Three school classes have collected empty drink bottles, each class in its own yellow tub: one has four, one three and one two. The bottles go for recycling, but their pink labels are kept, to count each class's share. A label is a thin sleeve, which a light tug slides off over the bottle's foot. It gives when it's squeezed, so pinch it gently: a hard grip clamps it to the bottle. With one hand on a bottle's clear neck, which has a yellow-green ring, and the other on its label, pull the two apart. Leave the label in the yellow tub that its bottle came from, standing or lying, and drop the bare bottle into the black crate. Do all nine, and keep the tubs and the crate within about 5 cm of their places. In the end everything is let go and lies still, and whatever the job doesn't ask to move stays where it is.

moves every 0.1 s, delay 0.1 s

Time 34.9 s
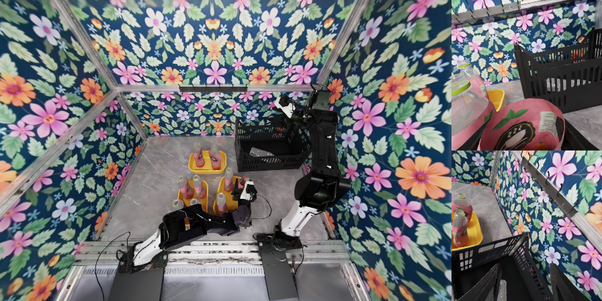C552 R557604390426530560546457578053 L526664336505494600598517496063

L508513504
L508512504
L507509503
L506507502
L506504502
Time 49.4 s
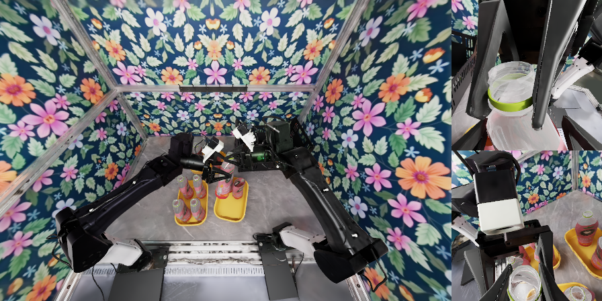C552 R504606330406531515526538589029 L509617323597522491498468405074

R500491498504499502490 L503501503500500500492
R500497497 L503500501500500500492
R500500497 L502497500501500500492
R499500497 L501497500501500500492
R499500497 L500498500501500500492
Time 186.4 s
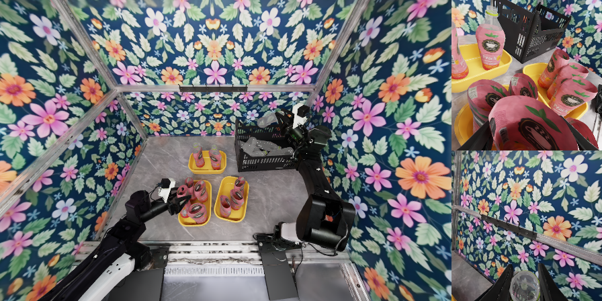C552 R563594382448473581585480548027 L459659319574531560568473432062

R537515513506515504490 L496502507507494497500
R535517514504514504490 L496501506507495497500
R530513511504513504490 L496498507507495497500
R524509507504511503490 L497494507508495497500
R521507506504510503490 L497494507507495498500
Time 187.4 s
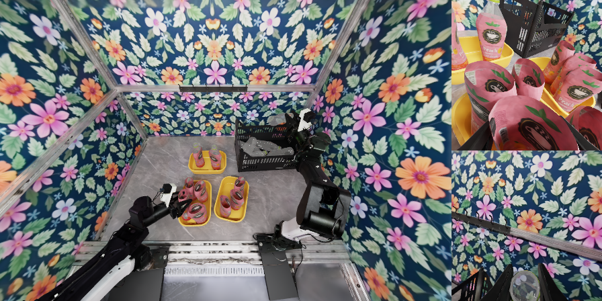C552 R577600388464467587593481531027 L458667317573530561568473432062

R515509505501507502490 L497492507507495498500
R512508504501506502490 L497490508506495498500
R509506503501506502490 L497489508506495498500
R508506502501505502490 L497489509506495498500
R508506502500505502490 L497489508506495498500
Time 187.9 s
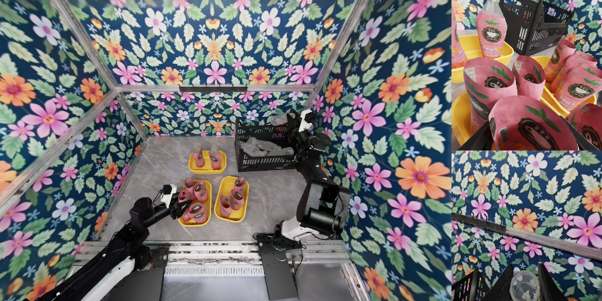C552 R580601389467466588594481528027 L458668317573530561568473432062

R507506502500505502490 L497489508506495498500
R506506502500504501490 L497490507506496498500
R504503502500503501490 L498492505504497499500
R502501501 L499495503503498499500
L499497502
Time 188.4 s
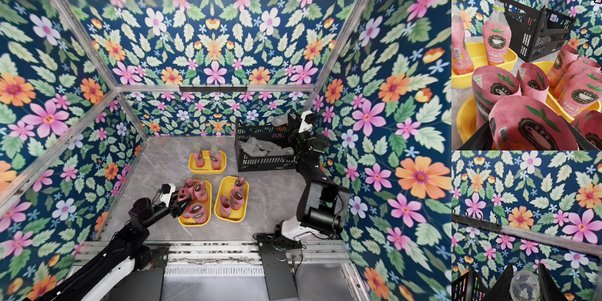C552 R582603389471465589596483524027 L458666319571526565570475433062

hold
hold
hold
hold
hold
R499500500500499499527 L500501499499500500515
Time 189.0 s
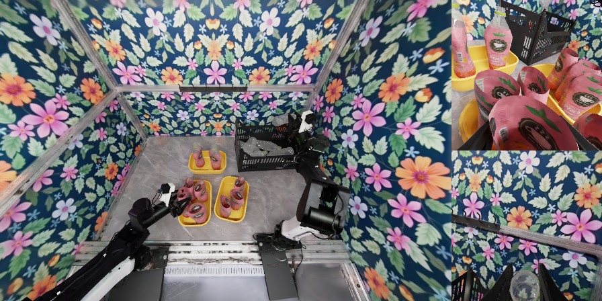C552 R582603389472465589596483523027 L458665319571525566571476433062

R499500500500499499527 L501501499499500500515
R499500500500499500523 L501501499499500500510
L500502500
hold
hold
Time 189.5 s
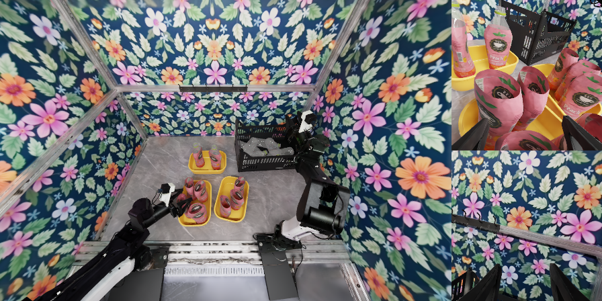C552 R582603389472465589596483523053 L458665319571525566571476434076

R491507500496502501500 L498501495498501501500
R484514500492505501500 L495502491496501502500
R473520497488508502500 L492498488496502502500
R466518493487510502500 L491492486497502501500
R468515492487511501500 L491490487497503501500
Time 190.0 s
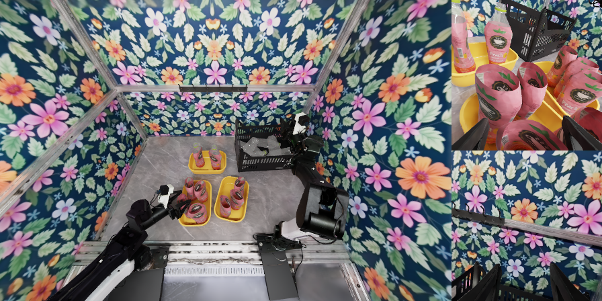C552 R575607389473471592596485523053 L456666317570527566571474434076

R472518493486512501500 L493486487498504501509
R474523495484513502500 L494482488500505502509
R472527494483513502500 L495483486500505502506
R485521496487511501500 L498487489501505502500
R486519494488511501500 L499486490502508503500
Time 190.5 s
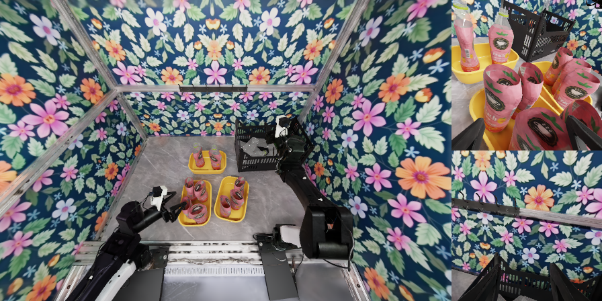C552 R555613385479486597598490519053 L452661313570527566571475434085

R482519493488511501500 L498484492502510506500
R470519490487510501500 L496477492505512507500
R480513491491508501500 L500481492504511506500
R485512492491510501500 L499481494503512505500
R483511492491511501500 L496478498502513505500
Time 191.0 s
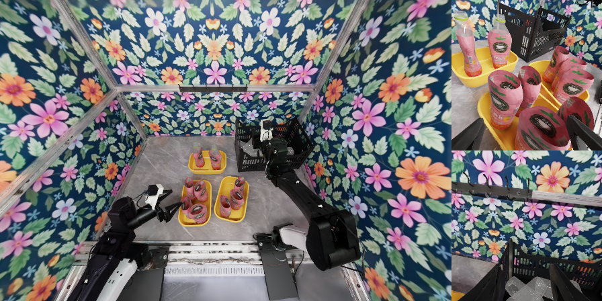C552 R545619383485498599599493515053 L449656312572530562569480430085

R472511489490510502500 L491470503503513506500
R479504491493508502500 L496474500504512504500
R484502494494509503500 L498475498504513503500
R480504495493510503500 L496476500502513502500
R471509494491509504500 L491469506501512502500
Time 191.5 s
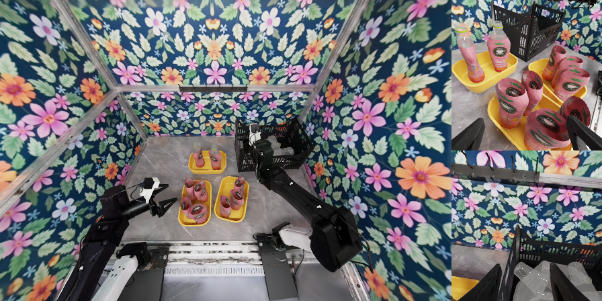C552 R534625379492509599599493509053 L445649316575534557564486425085

R477506495493507503500 L494474503502511501500
R481507496493509503500 L497476499502511501500
R479508495493509503500 L496478498501511500500
R470510493492509504500 L493471503502511500500
R477507494493507503500 L495476502502510499500
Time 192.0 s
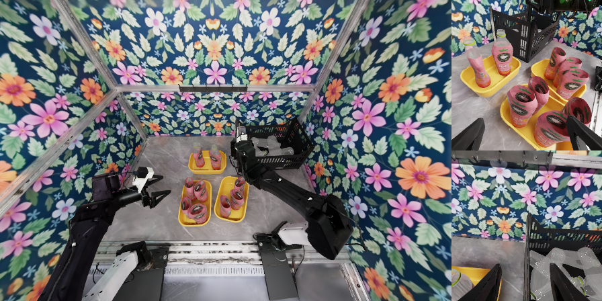C552 R520631377496520598600495505053 L440640321576538552559490420085

R480508495493508503500 L497479500501510499500
R478509494493508503500 L496478499501509498500
R469511493492507503500 L493471503502509498500
R475510493493506502500 L496476501502508497500
R477511494493507502500 L498480499501508497500
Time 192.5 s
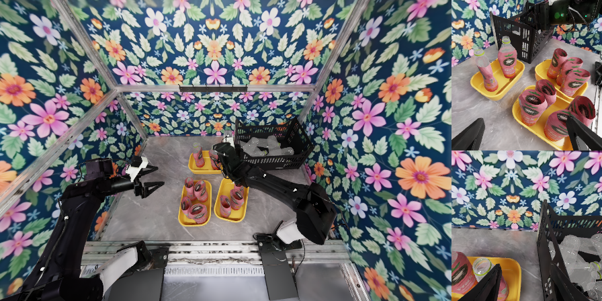C552 R505637374499530595600498502053 L434633328578541547554495416085

R478511494494507502500 L499482497501507496500
R474510493494506502500 L497480500501506496500
R477511493494506501500 L498481500501505496500
R484509494495506500500 L501484496500505495500
R489506496496506500500 L504487494500504494500
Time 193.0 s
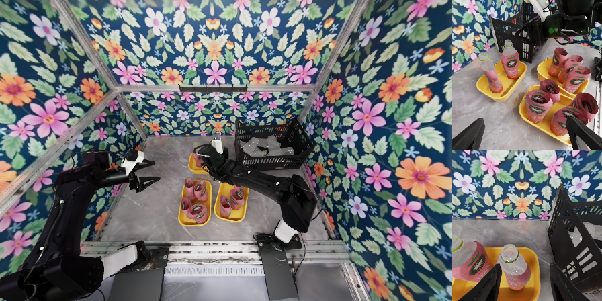C552 R494642372501537593600500499053 L432629331579542545550498413085

R492504496497506500500 L504490492499503494500
R494502496497505500500 L505490493499502493500
R495501496498504499500 L504490494499502493500
R496501497498504499500 L504490495499502493500
R496500497499504499500 L504490495499501494500
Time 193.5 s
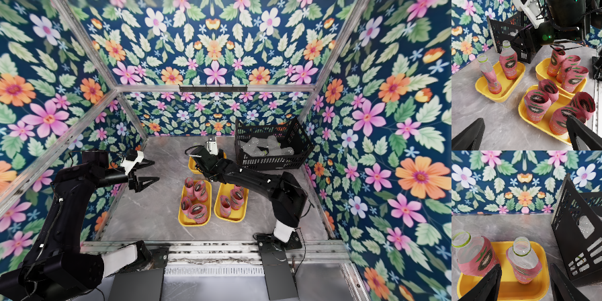C552 R489645371503541591600501496053 L432629330580541543549497413085

R495501497499504499500 L503493497500501496500
R496500497499503499500 L502496498
R498498498500503499500 L501497499
R501496499500503498500
R502495499501503498500
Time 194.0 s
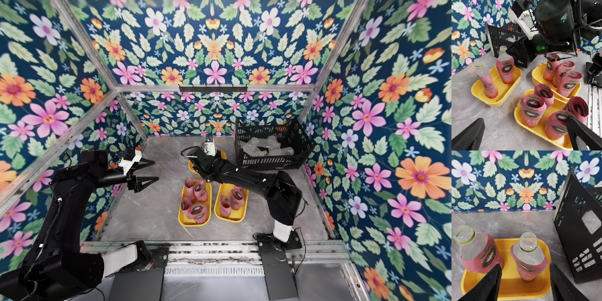C552 R487647371503543590600502495053 L433627329582538542547495412085

R502495499501503498500
R502496498501503498500
R502496499501502498500
R502496499
R503498499
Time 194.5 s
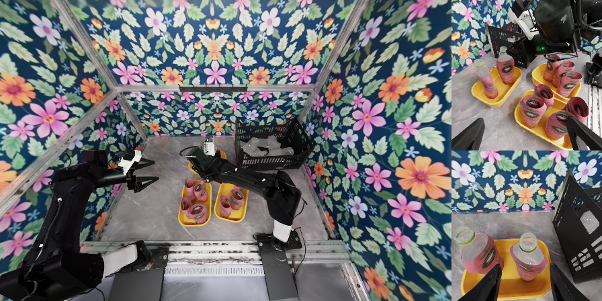C552 R487646371505543590600501494053 L433626329582538542547495412085

R502498500
hold
hold
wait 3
R499504507500503501500
R499509515500506501500
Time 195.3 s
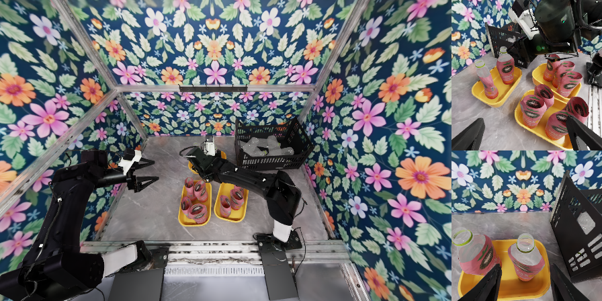C552 R488646371506542590600500493053 L433626329582538542547495412085

R500516525500506501500
R503523531500506500500
R508524532500504500500
R507518531
R503509524
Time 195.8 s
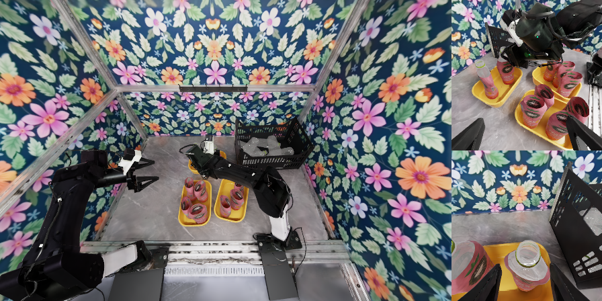C552 R488653379513543589599498486053 L433626329582538542547495412085

R499506517
R498507513500498502500
R498509512
R499508510499498501460
R499505508499498501460
